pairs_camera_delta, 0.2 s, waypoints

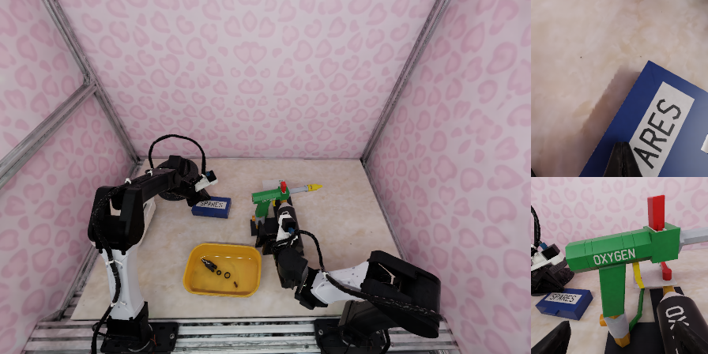R 26 153 751, -23 -68 70, 95 0 31, 88. L -238 86 950, 53 34 78, 43 68 -59, 2. Camera 828, 3 -66 -75

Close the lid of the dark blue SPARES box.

R: position x=+0 y=+0 z=+0 grip=+1 | L: position x=+24 y=-30 z=+23 rotation rx=+0.8 ry=+2.9 rz=-1.2 grip=-1
